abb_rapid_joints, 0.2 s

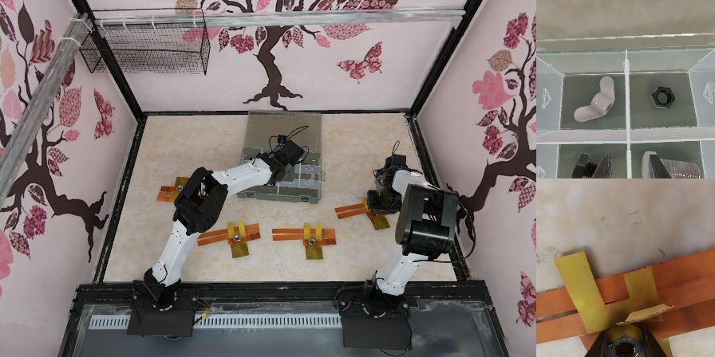R joints -11 102 58 -42 -1 -8, 305 -361 26, 8 0 -100, -6 -100 0, 23. L joints -43 131 101 -31 -22 -33, 443 -29 58, 59 -3 -80, -8 -100 -2, 24. Camera -180 -25 995, 53 3 -85, 3 -100 -2
T_ROB_R: MoveAbsJ [-10.8,102.0,58.2,-42.2,-0.7,-7.6], vmax, fine, tool0;
T_ROB_R: g_MoveTo 23.2;
T_ROB_L: MoveAbsJ [-43.4,130.6,101.4,-30.5,-22.2,-32.5], vmax, fine, tool0;
T_ROB_L: g_MoveTo 24.4;

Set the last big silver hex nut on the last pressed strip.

T_ROB_R: MoveAbsJ [-10.8,102.0,58.1,-42.2,-0.7,-7.6], vmax, fine, tool0;
T_ROB_R: g_MoveTo 39.9;
T_ROB_L: g_MoveTo 23.9;
